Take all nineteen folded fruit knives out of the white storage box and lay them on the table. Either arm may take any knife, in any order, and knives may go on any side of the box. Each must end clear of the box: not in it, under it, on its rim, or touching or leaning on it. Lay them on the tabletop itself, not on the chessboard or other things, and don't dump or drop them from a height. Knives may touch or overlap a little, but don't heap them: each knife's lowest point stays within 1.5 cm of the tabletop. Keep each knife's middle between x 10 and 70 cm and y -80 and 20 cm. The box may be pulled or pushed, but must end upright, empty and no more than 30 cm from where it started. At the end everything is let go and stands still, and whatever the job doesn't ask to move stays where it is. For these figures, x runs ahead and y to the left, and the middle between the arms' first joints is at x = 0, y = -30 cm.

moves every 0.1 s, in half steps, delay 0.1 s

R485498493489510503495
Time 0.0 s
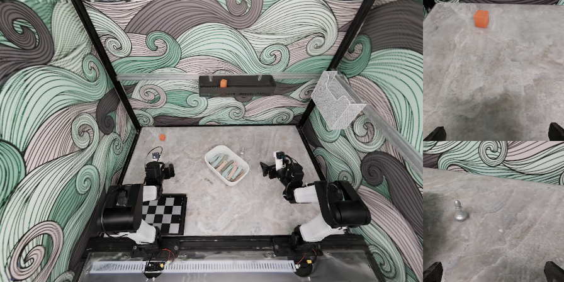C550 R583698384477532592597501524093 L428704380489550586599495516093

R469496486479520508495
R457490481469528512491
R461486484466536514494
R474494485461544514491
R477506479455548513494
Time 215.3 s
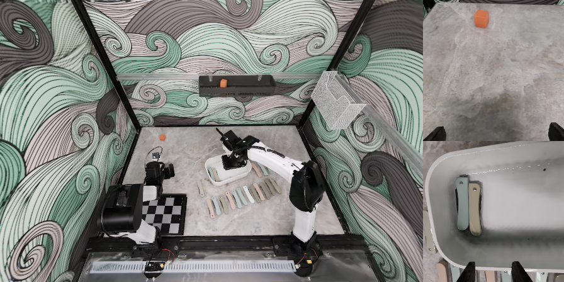C550 R525692368484597520596511525033 L428704380489550586599495516093

R468502499
R477502500500504500500
R479502499
R478502501
R476502502
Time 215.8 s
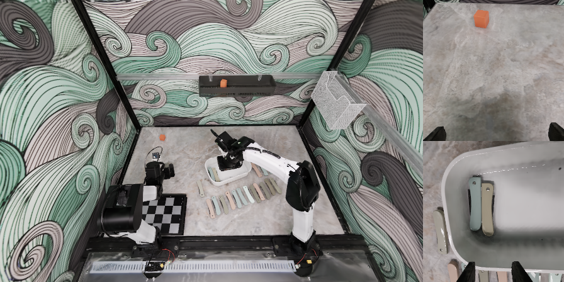C550 R520691367483597520596512524033 L428704380489550586599495516093

R477502503500502500500
R484504504
R488504504
R492504505
R492502505
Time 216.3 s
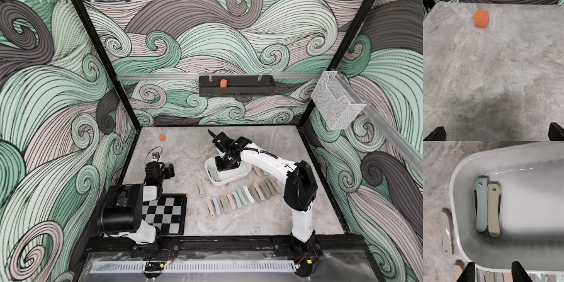C550 R518691366483596520596512524033 L428704380489550586599495516093

R492502505
R492502505
R493504503
R496504502
hold
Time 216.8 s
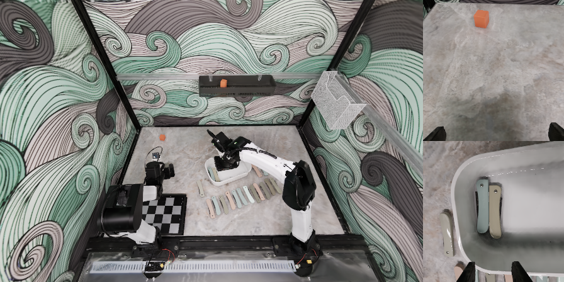C550 R517692367483597520597512523034 L428704380489550586599495516093

hold
hold
hold
hold
R491518511494500499512
R483536520488498497512
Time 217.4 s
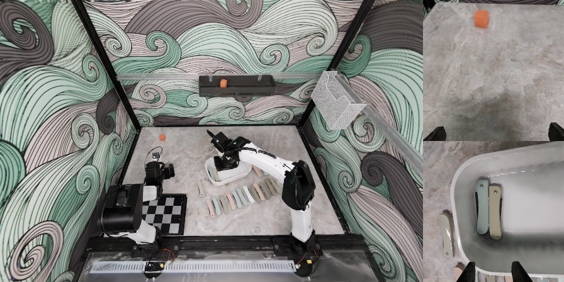C550 R517692367483597520597512523034 L428704380489550586599495516093

R472558532481496496512
R474576531476494493506
R480562521477494496500
R490560517480494498500
R493558515485496498500
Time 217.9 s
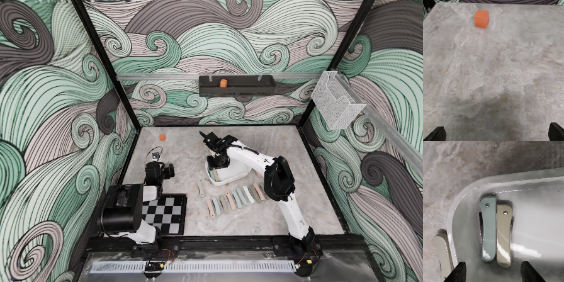C550 R509703373487598512597510524050 L428704380489550586599495516093

R493558512488496500500
R494562510490496501500
R500552504493496503500
R499538506497498505500
R502524508
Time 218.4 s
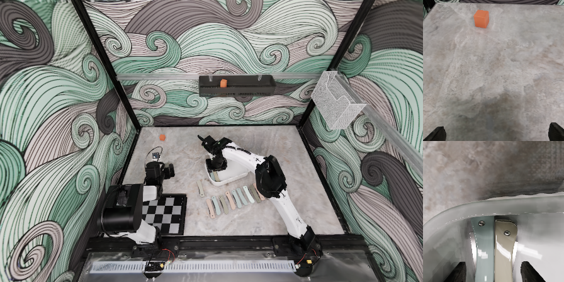C550 R508713375490599506597508524050 L428704380489550586599495516093

R504518505
R505516503
R506516501
R508516498495498501500
R508516498495498501500
